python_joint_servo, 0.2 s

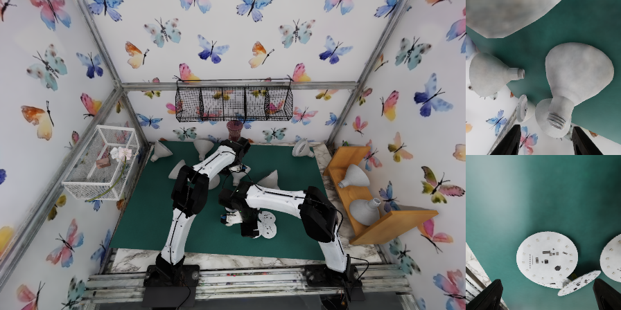R joints 62 122 94 -75 6 -27, 182 -5 65, -1 -23 -97, 100 -2 -1, 91. L joints -32 127 112 -67 -36 62, 445 155 134, 42 45 -79, -91 13 -40, 52. Camera -149 81 885, 66 0 -75, 0 -100 1
right.servo_j([1.082, 2.121, 1.645, -1.314, 0.106, -0.479])
right.gripper.move(0.091)
left.servo_j([-0.550, 2.213, 1.948, -1.177, -0.630, 1.084])
left.gripper.move(0.052)

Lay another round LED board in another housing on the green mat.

right.gripper.move(0.092)
left.servo_j([-0.583, 2.186, 1.911, -1.235, -0.767, 1.236])
